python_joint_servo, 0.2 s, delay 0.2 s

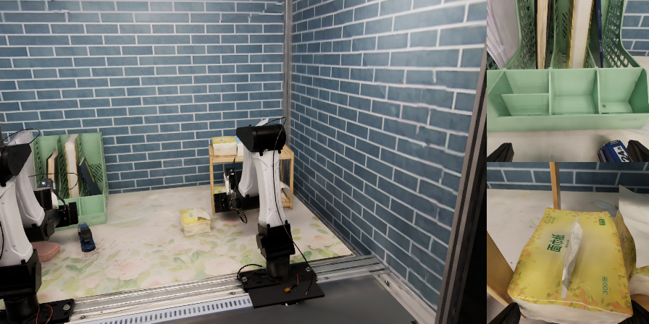R joints 9 104 27 55 3 0, 420 -253 58, 93 8 -37, 9 -100 1, 85. L joints -1 87 13 62 -5 -2, 367 314 105, 97 7 -22, 8 -100 1, 93. Camera -765 -41 581, 93 -21 -30, -23 -97 -1
right.servo_j([0.150, 1.808, 0.471, 0.966, 0.049, 0.008])
right.gripper.move(0.085)
left.servo_j([-0.024, 1.524, 0.223, 1.083, -0.086, -0.027])
left.gripper.move(0.093)

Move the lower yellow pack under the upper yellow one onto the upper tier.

right.servo_j([0.139, 1.910, 0.577, 0.939, 0.036, 0.007])
right.gripper.move(0.086)
